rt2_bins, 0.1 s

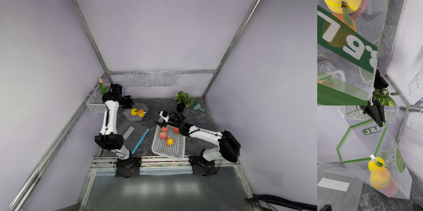R 269 64 270, 41 91 -10, 91 -39 17, 83. L 376 261 319, 47 -40 -79, 86 -1 51, 1. Camera -115 66 884, 64 -2 -77, -2 -100 0

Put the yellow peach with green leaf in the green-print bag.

0 135 126 126 126 119 137 20 128 128 128 128 127 127 255
